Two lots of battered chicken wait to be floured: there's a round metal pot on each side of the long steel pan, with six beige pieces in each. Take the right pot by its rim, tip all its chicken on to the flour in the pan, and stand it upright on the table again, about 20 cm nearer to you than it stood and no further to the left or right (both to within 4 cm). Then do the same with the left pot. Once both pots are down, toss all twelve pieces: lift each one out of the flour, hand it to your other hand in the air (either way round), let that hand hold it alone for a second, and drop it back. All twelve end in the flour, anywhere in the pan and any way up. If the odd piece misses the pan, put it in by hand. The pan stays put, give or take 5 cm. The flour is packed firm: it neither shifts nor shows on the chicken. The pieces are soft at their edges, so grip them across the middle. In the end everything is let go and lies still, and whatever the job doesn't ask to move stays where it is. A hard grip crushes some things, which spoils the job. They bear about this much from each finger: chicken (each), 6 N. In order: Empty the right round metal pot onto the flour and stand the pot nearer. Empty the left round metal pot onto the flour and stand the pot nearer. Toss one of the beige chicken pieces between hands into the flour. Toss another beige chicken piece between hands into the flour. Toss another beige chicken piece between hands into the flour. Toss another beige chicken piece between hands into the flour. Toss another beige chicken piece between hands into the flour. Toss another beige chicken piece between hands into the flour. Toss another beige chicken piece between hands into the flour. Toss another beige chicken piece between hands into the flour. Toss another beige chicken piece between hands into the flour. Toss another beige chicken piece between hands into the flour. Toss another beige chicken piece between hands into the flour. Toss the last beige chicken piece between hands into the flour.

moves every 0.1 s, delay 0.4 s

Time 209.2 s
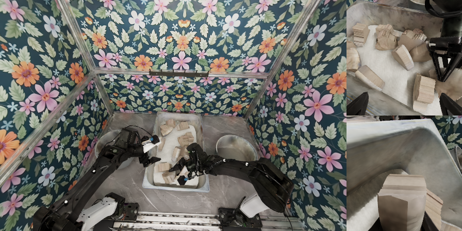C546 R501687319417553483448438559037 L481661339572562531534507406091

hold
hold
hold
R500501500
R499502499
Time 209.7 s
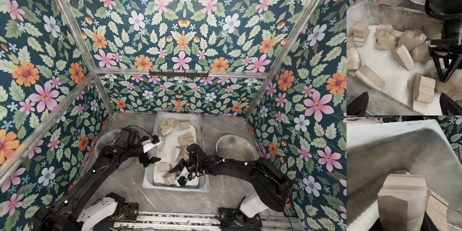C546 R502688318418554481447440560037 L481661339572562531534507406091

R499503499500500500516
R500502500500500500516
R500502501500500500510
R500503502
R500503502
R500503502
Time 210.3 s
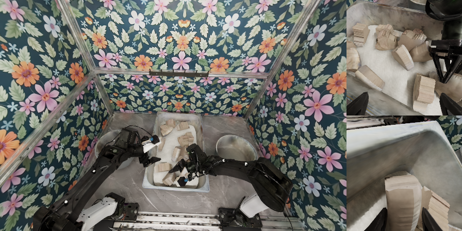C546 R501688317418554480446441560048 L481661339572562531534507406091

R501502501
R502502501
R507496502
R512490503
R519477504499503498500
